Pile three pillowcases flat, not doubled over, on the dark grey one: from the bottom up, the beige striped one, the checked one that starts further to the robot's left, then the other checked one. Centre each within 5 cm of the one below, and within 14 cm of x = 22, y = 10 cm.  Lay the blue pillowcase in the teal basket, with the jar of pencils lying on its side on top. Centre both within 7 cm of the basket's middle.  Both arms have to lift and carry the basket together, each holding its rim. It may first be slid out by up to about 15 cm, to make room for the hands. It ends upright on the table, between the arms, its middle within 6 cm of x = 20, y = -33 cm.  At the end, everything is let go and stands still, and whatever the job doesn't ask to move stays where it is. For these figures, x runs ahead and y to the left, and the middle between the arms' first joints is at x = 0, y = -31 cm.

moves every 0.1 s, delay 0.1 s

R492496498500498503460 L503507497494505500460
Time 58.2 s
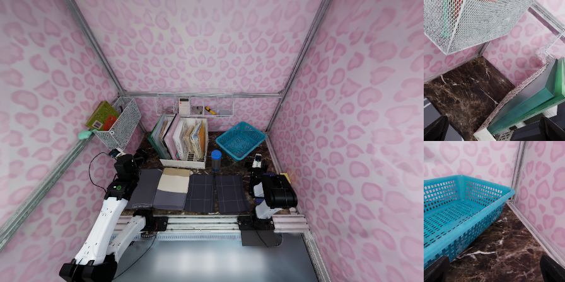C550 R574690372530513594595492470093 L395647353464530588573450546093

R483492496500497507460 L505514494487510500460
R477488494501496510460 L507519491482514501460
R474489492500496511468 L510518490480517501468
R476496490497496512478 L514519489479520501477
R476500490495497511494 L515521489477521501493
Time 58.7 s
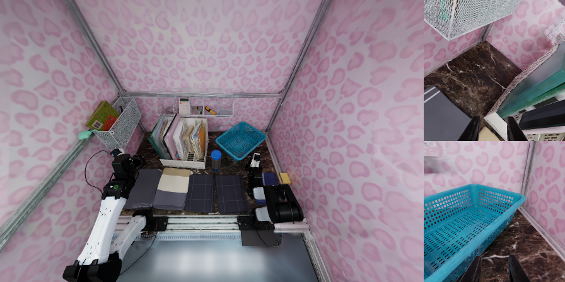C550 R565683370522512597597502478023 L396654350475547585579459546022

R474501489494496511500 L516522488477521501500
R473502489493496510500 L516522487477522501500
R471500488493495509500 L515522485478522500500
R470498488493495508500 L514521485478521500500
R467499487493494506500 L515520485479521500500
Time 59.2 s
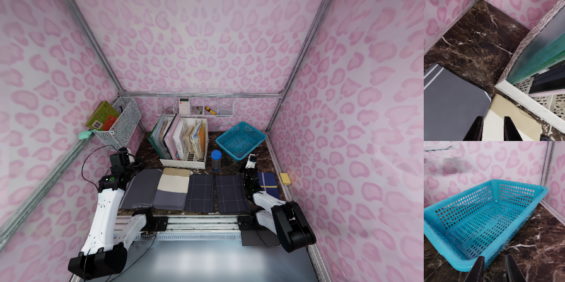C550 R554681366511517598598512487023 L400663347491568572587471539022

R466500485492494505500 L515519485479522500500
R465503483490493502500 L513519484479521501500
R465504482490493500500 L512516484480520501500
R476504487492496499500 L509510487486515501500
R476507486491495496500 L508510487486514500500
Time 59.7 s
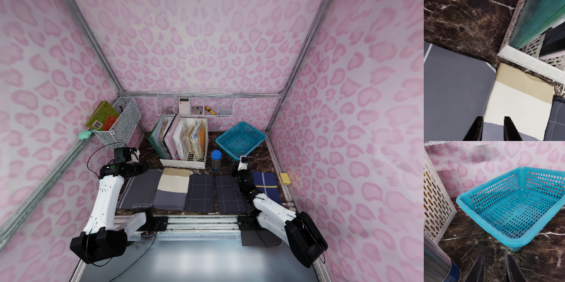C550 R537681359495526596599515501023 L404672343505586550595480525022

R474506484491494495500 L508511487486515500500
R475502486493494496500 L508509489487513500500
R473501485494494496500 L508510489486514500500
R472503484493494495500 L508510488486514500500
R471503484493493495500 L508509489487513499500
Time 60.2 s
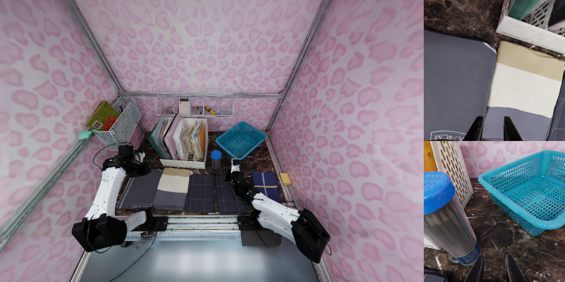C550 R524684353485537592599510512023 L405678339511594533598484515022

R471504484492493494500 L509512488486513499500
R470505483492493493500 L509514487486514499500
R468506482492492493500 L509515488486514499500
R467506481491491493500 L509523488486513500500
R467506481491491493500 L510531488487512500500
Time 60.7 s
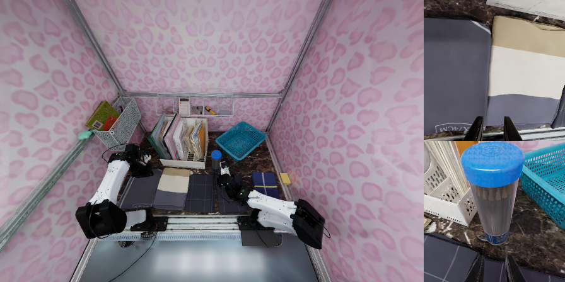C550 R508687344473549583596504529023 L408685336515598512599484502022

R466506481491491493500 L510538487486512500500
R464507481490491494500 L507542490490508501500
R463509481488492494500 L506541496494506501500
R466508483488494495500 L504535499498504501500
R466509483486496496500 L502521502
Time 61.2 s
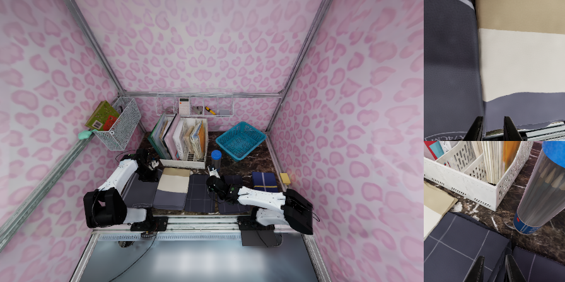C550 R492690337467561572591500541023 L412701332517599498598483494022

R466511483484498496500 L500510503
R466512484482501497500 L500503501
R468513485480504497500 L500503498
R473514488479507497500 L500502496
R477515489478509497500 L500502495
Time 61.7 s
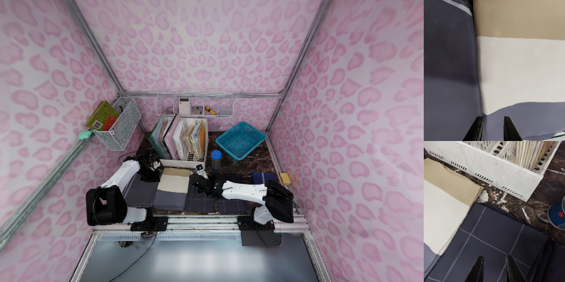C550 R477693334469575558591507540023 L412703334516599501598484493022

R481516490478512497500 L500502495
R484516490478513497500 L500502495
R485516491478514497500 L500502496
R486515492477515497500 L500501497
R487515493477515496500 L500500498
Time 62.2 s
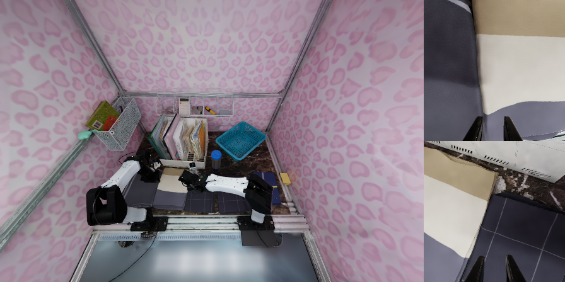C550 R466698332475588541596515525023 L412703334516599500598484493022

R489515493478515496500 L500500498
R498513494483512496500
R500513494484511495500
R500511494486510495500
R495510496487510496500
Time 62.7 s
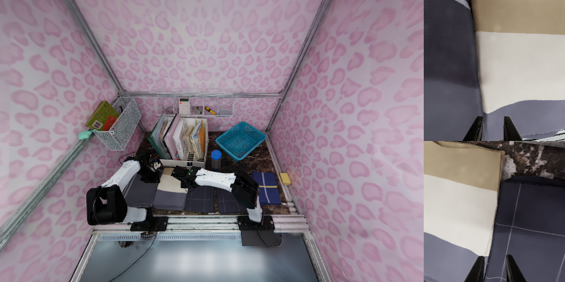C550 R460701331480594527598518510023 L412703333516599499598484493022

R500509496490508496500
R502509496490507496500
R502508497491506496500
R499508499490506496500
R499509498490506496500
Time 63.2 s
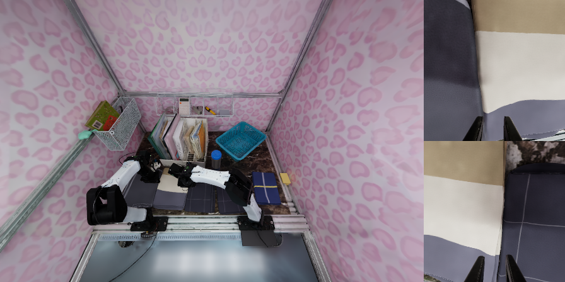C550 R457702331481597518598519500023 L412703333516599498598484493022

R500509497491506495500
R504508497493505495500
R506506497495504495500
R507505498497502496500
R507505499498502496500
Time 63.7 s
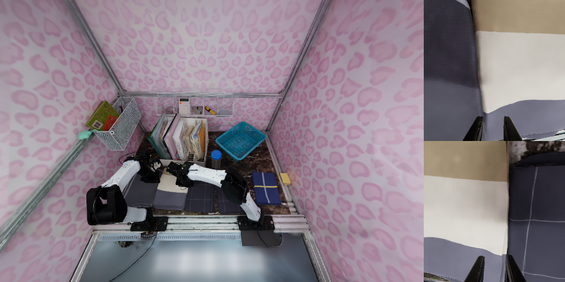C550 R455704330483598511598518494023 L412703333516599498598484493022

R506505500498502496500
R506505500498502496500
R505504500498501497500
R504503500
R502501500
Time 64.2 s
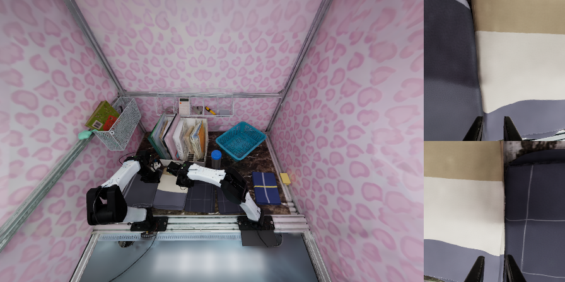C550 R456705330485598510598516493023 L412703333516599498598484493022

hold
hold
hold
hold
R496512499 L501512500
R494521498501501500500 L501521499
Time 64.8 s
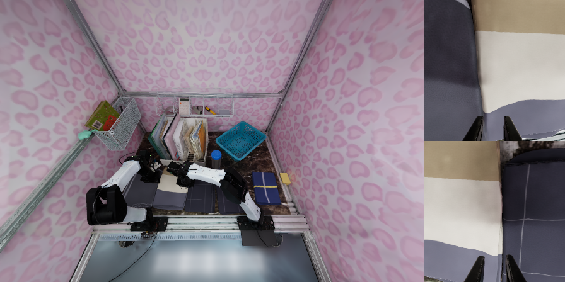C550 R456705330486599510599515492023 L412704333516599498598484493022

R494523498 L500523500
R496526498 L500521504502501500500
R496523498 L499518508503501501500
R496520498 L500518507503501501500
R496517498 L500515506
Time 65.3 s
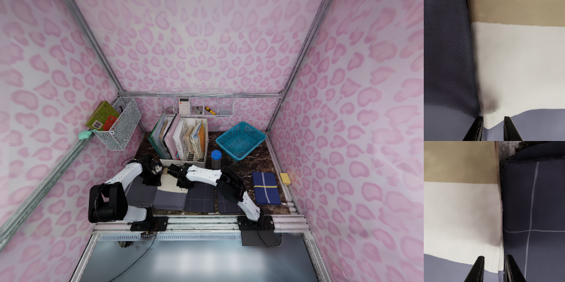C550 R455713331487599509598514490023 L412712331516599496598484493022

R497515498 L500512506503501500500
R498514497 L499510506
R500514497 L499511505
R500515496 L500512504
R500515496 L500512504
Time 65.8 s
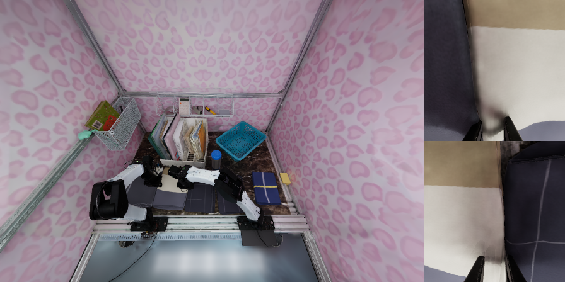C550 R455716331486599510598515490023 L412715332516599497598484492022

R500513497 L500509504
R501512496 L500509502
R502512496 L500508502
R502512496 L500508502
R502512495 L500508502
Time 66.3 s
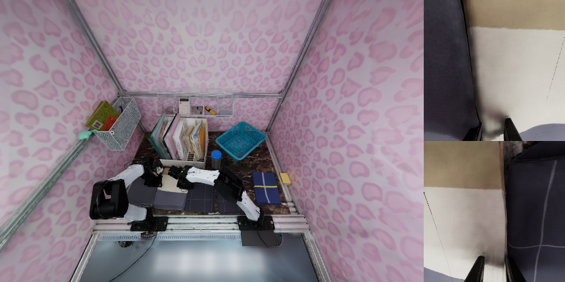C550 R454717331485598510598516490023 L412716332516599497598484491022

R502512496 L501508502
R502511496 L501507502
R502510496 L500507502
R502510496 L500507502
R502510496 L500507502
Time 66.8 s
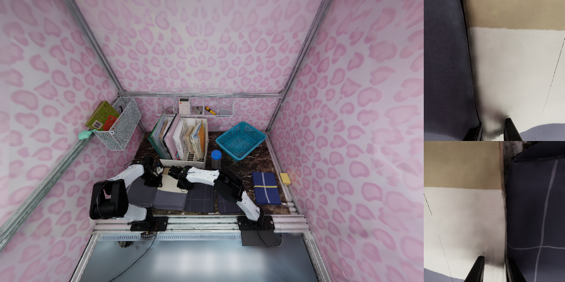C550 R454717331485598510598516490023 L412716332516599497598484491022

R502510496 L500507502
R502510496500500498478 L500508502500500500478
R502511496500500498478 L500507502500500500478
R497510496500499501491 L504507501500500498489
R497510496500499501492 L507507499499501498492
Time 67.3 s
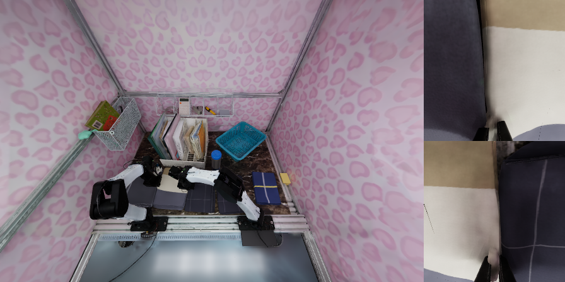C550 R456717331487599510598514490009 L410716332513599498599487492009

R497510496500499501492 L507507499499501498492
R497510496 L507507499499501497492
R497510496 L507507499
R497510496 L507507499499501497492
R497510496 L507507499499501497492
R497510496 L507507499499501497492
R497510496 L507507499499501497492
R497510496 L507507499499501497492
R497510496 L507507499499501497492
R497510496 L507507499499501497492
R494494496 L505494498
R491479497500501502492 L503481497500501498492
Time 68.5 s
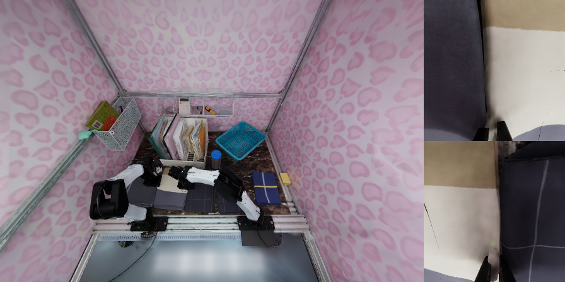C550 R456717331487599510599514491009 L410716333513599499599487493009

R484463497500501504492 L498467498500501500492
R478450498501500507492 L492455497501501501492
R469448498501500511492 L481453496500501504492
R467454496500499511492 L471457492499500507492
R464466494499499512492 L463466491498499509492
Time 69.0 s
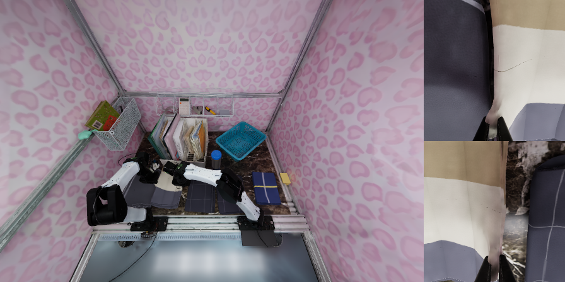C550 R447703332478597512597523491009 L407704334512599501599488492009

R461477494499498512492 L459473491498500510492
R462483494499498512492 L459477492499501511492
R458487496500499514492 L457483494499501512492
R453487498501499517492 L454487496500501513492
R451487499501499518492 L454490497500501512492
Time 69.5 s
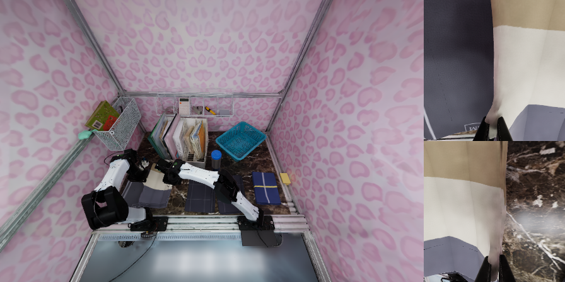C550 R431697331463592511592538492009 L391696332500600500600500495009

R448490501502499520492 L452495499500501513492
R447492503502499521492 L451500502500502513492
R456491504502499518492 L459501503501502512492
R456493505503500519492 L458505504501502512492
R456494505503500519492 L457508504502502512492
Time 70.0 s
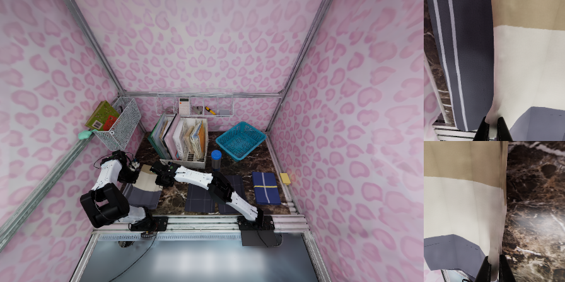C550 R418700331450586509586551494009 L377697330490599500599510496009

R464491504503500517492 L466508503501501510492
R469498503503500514492 L470514502500501509492
R474501503503500513492 L474515502500501508492
R477503504503500512492 L473517501500500507492
R482503503502500509492 L479512500500500506492
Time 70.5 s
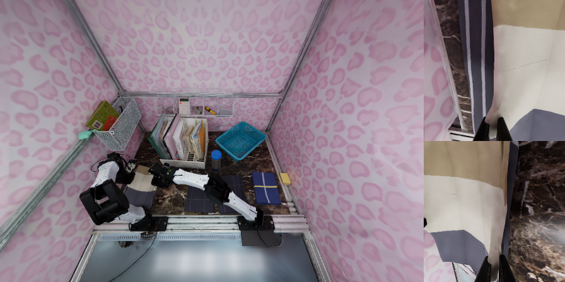C550 R408703331439579510579562494009 L367701331482598501598518496009

R484503503502500508492 L483511501500501505492
R486501503502500508492 L486510501500501505492
R488500502502500508492 L487512500499500504492
R489501501502500507492 L489512499499500503492
R489501502502500507492 L489510499499500503492
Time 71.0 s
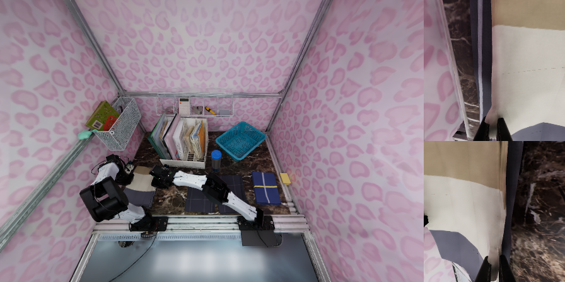C550 R406708332436576510576565494009 L362706332478598501597522496009

R488500502502500507492 L490510498
R489501502502500507492 L490510498
R489500501502500506492 L491509498
R491498501502500506492 L493507498
R491495502502500505492 L495504498
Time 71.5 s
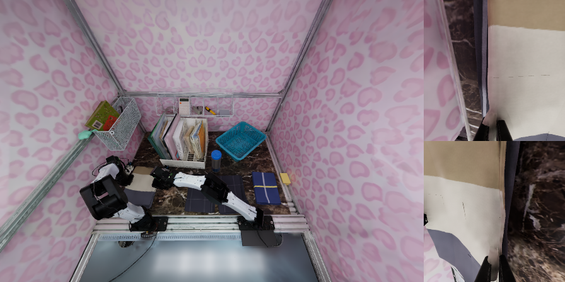C550 R405710332434575510575566495009 L360709332477597502597523496009

R491492501502500505492 L496503497
R492492501502500505492 L496503497
R492491501502500505492 L496503497
R492491501502500505492 L497503497
R493493501502500504492 L499502498
